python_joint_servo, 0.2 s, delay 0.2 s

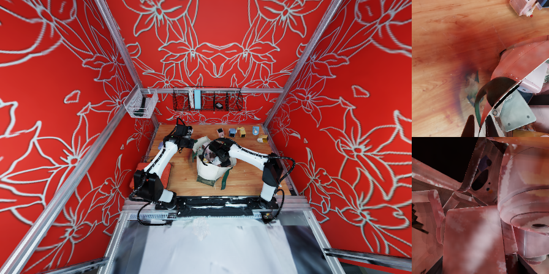R joints 51 106 89 -70 12 -64, 251 -47 112, 19 -8 -98, 89 43 14, 62. L joints -14 82 74 -46 8 -1, 354 180 198, 51 -29 -81, -32 -94 13, 10. Camera -149 80 879, 64 -1 -77, -1 -100 1
right.servo_j([0.885, 1.854, 1.554, -1.215, 0.201, -1.125])
right.gripper.move(0.062)
left.servo_j([-0.247, 1.432, 1.283, -0.800, 0.137, -0.015])
left.gripper.move(0.010)

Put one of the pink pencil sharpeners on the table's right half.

right.servo_j([0.830, 1.733, 1.795, -1.309, -0.071, -0.865])
right.gripper.move(0.022)
left.gripper.move(0.000)
